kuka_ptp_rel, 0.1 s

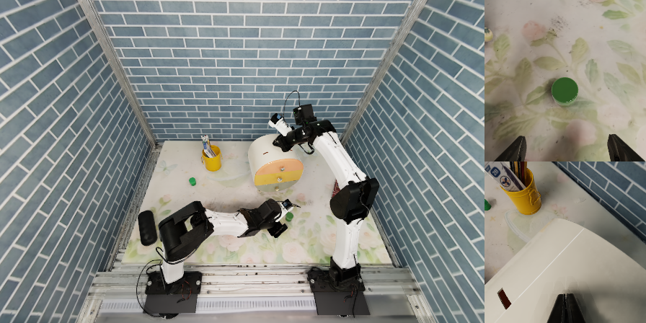R joints 16 119 127 -59 -22 -26, 489 -101 265, 45 52 -73, 75 -66 -1, 0. L joints -61 107 57 8 0 -2, 225 -117 63, 35 -65 -68, -87 -49 1, 69. Camera -128 59 881, 64 -2 -77, -1 -100 1

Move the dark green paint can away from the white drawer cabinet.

L: PTP_REL {A1 -0.04, A2 0.00, A3 0.15, A4 -0.16, A5 -0.07, A6 0.03}
L: GRIP(70.2)
